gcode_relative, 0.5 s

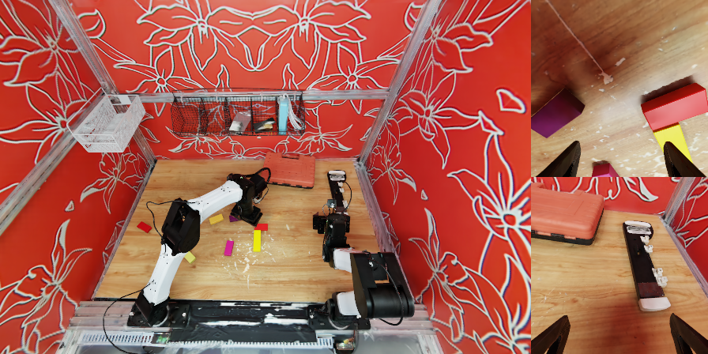R 353 -324 86, 88 -17 -44, -11 -98 15, 93. L 342 21 49, -3 1 -100, -45 -89 0, 74. Camera -121 -82 899, 64 3 -77, 1 -100 -2

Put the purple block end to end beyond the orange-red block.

T1 G91 G1 X0.0 Y0.0 Z0.0 A0.0 B0.0 C0.0 S92.7
T2 G91 G1 X20.6 Y55.7 Z-9.7 A-2.6 B-3.6 C-37.2 S51.3
